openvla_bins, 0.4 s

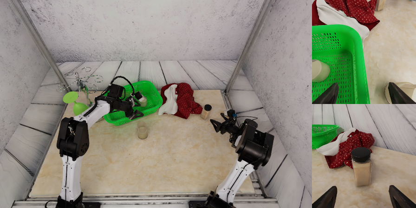R 364 82 983, -53 -53 66, 85 -41 35, 82. L -94 35 976, 76 21 61, 31 72 -63, 73. Camera 898, -1 -64 -77

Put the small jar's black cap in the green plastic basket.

128 128 128 128 128 128 220 128 127 127 128 128 127 196
